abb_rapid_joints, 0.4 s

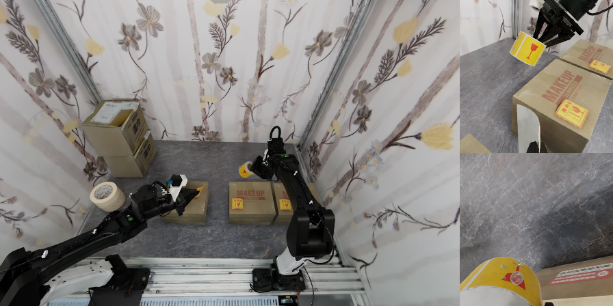R joints 3 93 82 -49 -20 35, 398 -221 195, 44 37 -82, -31 -79 -53, 19. L joints -39 63 34 18 17 -5, 249 24 244, 51 -84 -19, -83 -54 13, 0. Camera -111 -86 883, 67 -2 -75, 0 -100 3
T_ROB_R: MoveAbsJ [3.2,92.7,81.7,-48.9,-19.7,34.8], vmax, fine, tool0;
T_ROB_R: g_MoveTo 18.8;
T_ROB_L: MoveAbsJ [-39.4,62.6,33.8,18.0,17.2,-5.0], vmax, fine, tool0;
T_ROB_L: g_MoveTo 0.2;

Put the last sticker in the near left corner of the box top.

T_ROB_R: MoveAbsJ [-5.1,97.2,84.7,-46.3,-23.4,28.7], vmax, fine, tool0;
T_ROB_R: g_MoveTo 0.0;
T_ROB_L: MoveAbsJ [-33.7,58.0,35.2,2.7,23.5,-15.5], vmax, fine, tool0;
T_ROB_L: g_MoveTo 0.0;
